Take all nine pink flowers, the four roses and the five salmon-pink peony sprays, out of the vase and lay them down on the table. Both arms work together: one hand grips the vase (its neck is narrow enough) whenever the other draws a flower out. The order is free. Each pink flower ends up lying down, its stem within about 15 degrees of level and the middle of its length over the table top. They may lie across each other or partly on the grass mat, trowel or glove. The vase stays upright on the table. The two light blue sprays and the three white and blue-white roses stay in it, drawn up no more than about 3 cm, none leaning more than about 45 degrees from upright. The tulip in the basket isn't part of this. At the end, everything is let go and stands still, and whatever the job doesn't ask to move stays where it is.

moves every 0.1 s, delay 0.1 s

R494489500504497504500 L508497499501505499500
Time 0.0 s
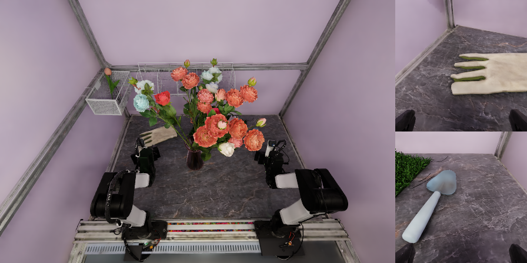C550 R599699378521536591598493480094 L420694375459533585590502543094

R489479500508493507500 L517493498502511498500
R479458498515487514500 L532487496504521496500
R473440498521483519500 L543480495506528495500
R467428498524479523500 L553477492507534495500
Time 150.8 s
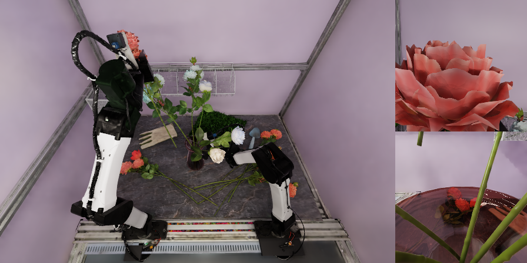C550 R491675366400497495495504600067 L448559378488478597599489510045

L504506504
L503504504
L501502503
L501501502
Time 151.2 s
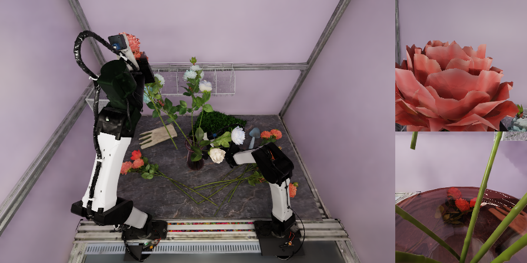C550 R491675366400497495495504600067 L448560379488480597599488510044

L501501502
L501501502
L501501502
L501501502
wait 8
L497506498498499499500
L494514497496498499500
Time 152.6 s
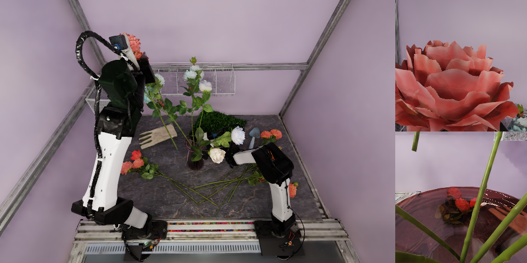C550 R491675366400497495495504600067 L448561380488480597599489510044

L488530493491495497500
L481538485488493496500
L473549476485489494500
L468558472483487493500
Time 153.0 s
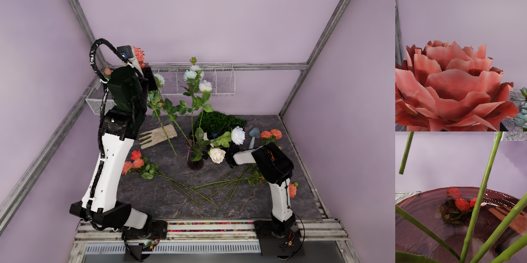C550 R491675366400497495495504600067 L447573381484492598598490515044

L467569472480486492500
L467576476479485493500
L470581481477485493500
L472583483477485494500
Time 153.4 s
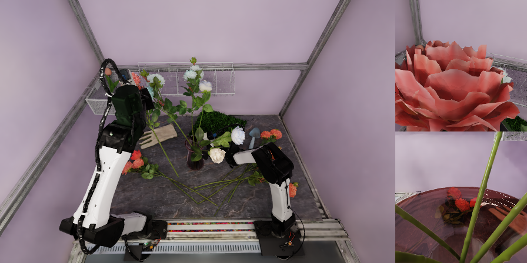C550 R491675366400497495495504600067 L440595374473513596595489528044

L477582488477486495500
L480582490477487495500
L483580495477488496500
L485581500477489497500
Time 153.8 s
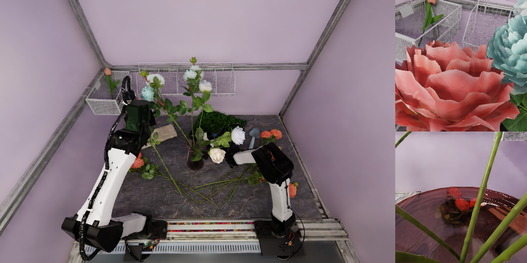C550 R491675366400497495495504600067 L435622373464537586591495540044

L486584506475489498500
L486586508475490499500
L484584509475491499500
L483581509476491499500
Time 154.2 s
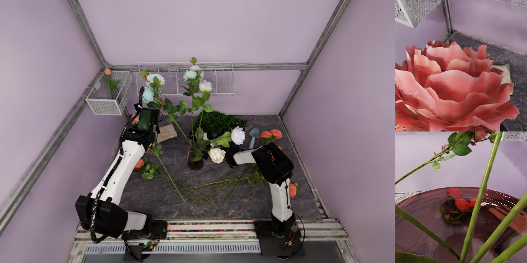C550 R491675366400497495495504600067 L432649376458558570588506548044

L484579509477492499500
L485580509477493499500
L486581507479493500500
L486579508480493501500
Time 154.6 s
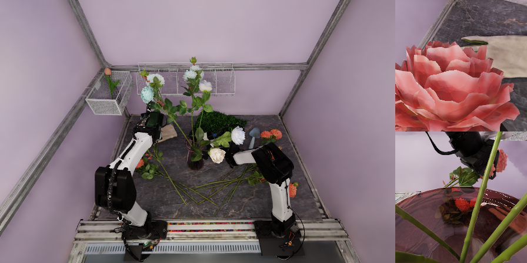C550 R491675366400497495495504600067 L428676381453573550584519550044

L487573507484493502500
L488566506487493503500
L488550503491494503500
L488538501494494504500
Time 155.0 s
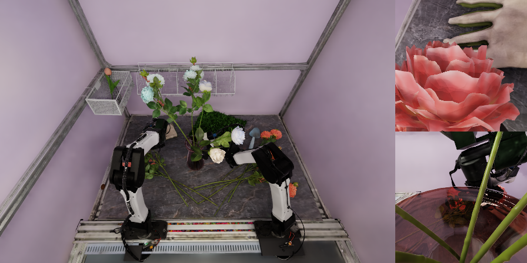C550 R491675366400497495495504600067 L426702383451580533582530549044

L488523498497494504500
L488514496498494504500
L488507495498495504500
L489507494497495503500
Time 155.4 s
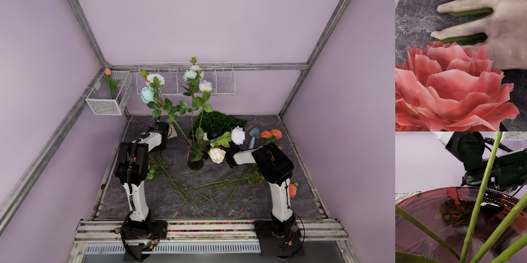C550 R491675366400497495495504600067 L426709385449581531581532549044

R500500500500500500527 L489507493497496503538
R500500500500500500527 L489506493497496503538
R499502500499500499517 L490504492497496503523
R500506500497500498500 L490504491496496503500
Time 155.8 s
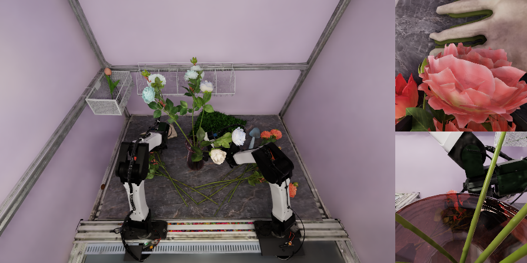C550 R491674366400496495495501600093 L426710386449580531581532550081

R500507500496500498500 L490504490496496503500
R500507500496500498500 L490504490496496503500
R500507500496500498500 L491503490496497503500
R500506500497500498500 L493502492496498502500
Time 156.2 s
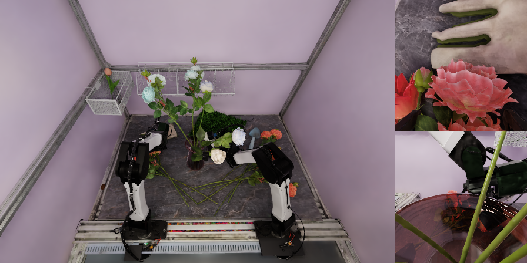C550 R490674366400496495495501600093 L425711385448580530579533551081

R500505500 L496501494497499501500
R500504500 L499501496
R500502500
hold
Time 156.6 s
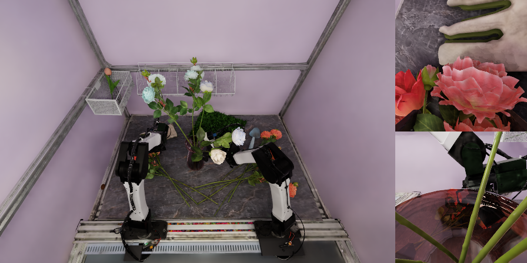C550 R490675366400497495495504600093 L423711383446580526578536552081

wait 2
R507501500 L504493500
R514501501 L507486498
R526501500 L513474496
R537500501 L518461496
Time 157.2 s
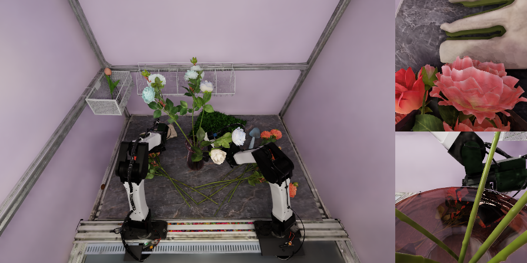C550 R492676367400498495495505600093 L423711382446580524577537552081

R546496500 L521448498504501500500
R549493499502499502500 L520438499506500500500
R549494496502498502500 L512442500506500500500
R548495495502497501500 L506451499504499500500
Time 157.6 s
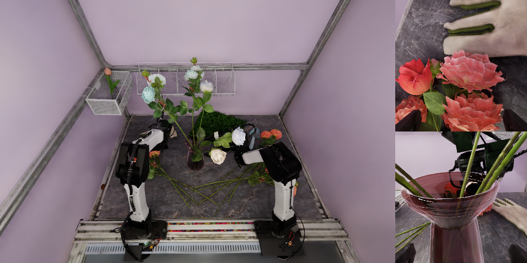C550 R507676369400498498498506600093 L428701381446580525578537551081

R538496494502496501500 L502467498
R529495493502496501500 L502478498
R515496492501496501500 L502483499
R507498491501497500500 L503484501504501499500
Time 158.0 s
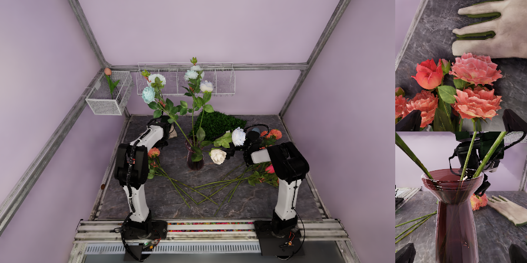C550 R519676370400497497497504600093 L429695380445580523577538551081

R502499492 L504483503505501499500
R501500494 L503484504505501499500
R501500496 L503487504504501499500
R501501497 L502493503
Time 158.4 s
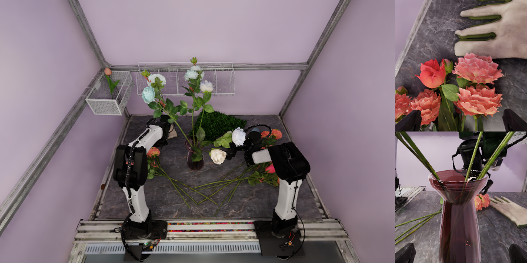C550 R520675369400497495495504600093 L429692380446580525577536552081

R501500497 L502499501
L501502500
L501502500
L501502500
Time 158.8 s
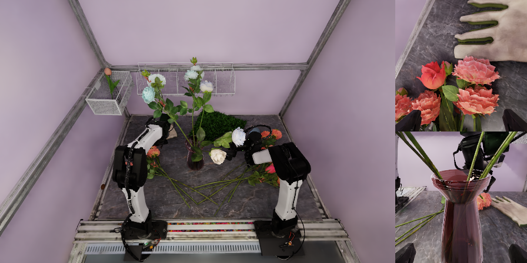C550 R520675368400497495495504600093 L429691381446580527578535553081

L500502500
L500502500
L500502499
L500502499
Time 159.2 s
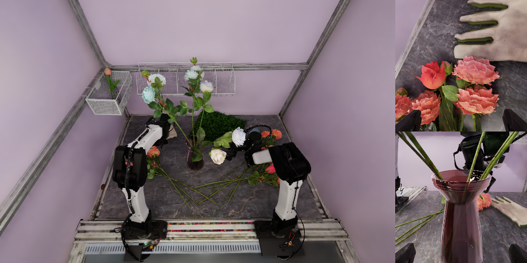C550 R520675368400497495495503600093 L429691381446580527578535553081

L500502499
L500502499
L500502499
L500502499
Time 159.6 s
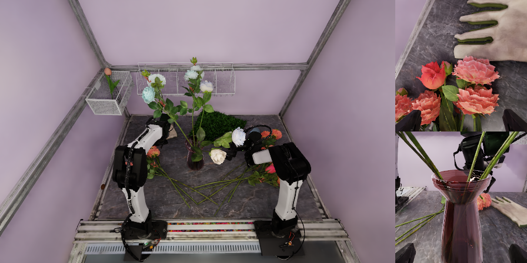C550 R520675368400497495495503600093 L429691381446580527578535552081

L500502499
L500502499
L500502499
L500502499
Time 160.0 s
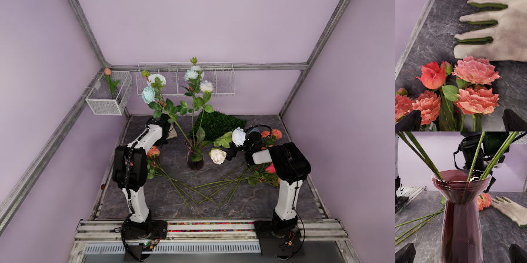C550 R520675368400497495495504600093 L429691381446580527578535552081

L500502499
L500502499
L500502499
L500502499
done
